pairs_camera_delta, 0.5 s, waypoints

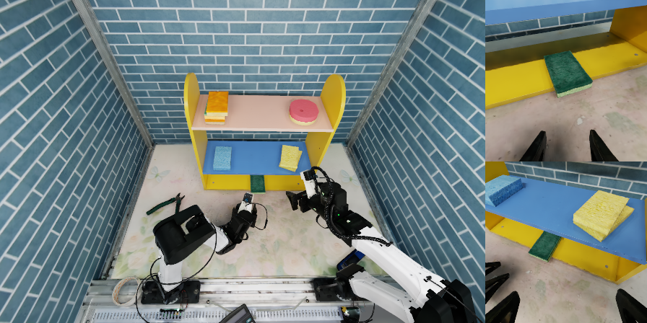R 217 108 811, -37 -32 87, 91 -32 26, 93. L 30 189 918, 30 -45 84, 94 26 -20, 43. Camera 894, 0 -63 -77

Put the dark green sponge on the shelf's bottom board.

R: position x=+0 y=+0 z=+0 rotation rx=+0.1 ry=+0.0 rz=+0.0 | L: position x=+42 y=-20 z=+61 rotation rx=+4.9 ry=-9.8 rz=-14.9 grip=-1
